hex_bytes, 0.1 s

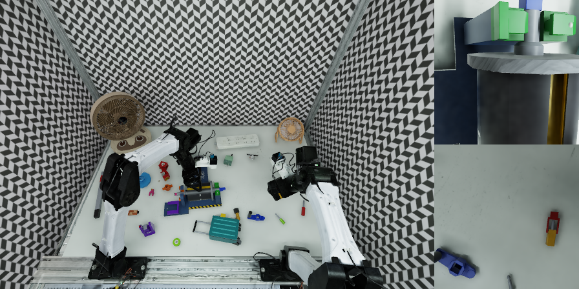R 232 687 363, -18 91 38, 91 1 42, 92. L -85 761 424, 37 88 -29, 9 -34 -93, 92. Camera 871, -1 77 64, 100 1 0

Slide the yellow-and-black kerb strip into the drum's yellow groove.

8008008008008008000077FE8018127F97FD7FC013
